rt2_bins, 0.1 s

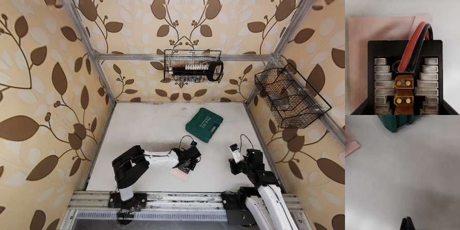R 192 -266 93, 60 23 -77, 37 -93 1, 0. L 214 -32 39, 36 -26 -90, -51 -86 5, 67. Camera -125 61 893, 63 1 -77, 1 -100 0

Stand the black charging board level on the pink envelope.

0 128 128 128 128 128 128 255 128 128 128 128 128 128 185
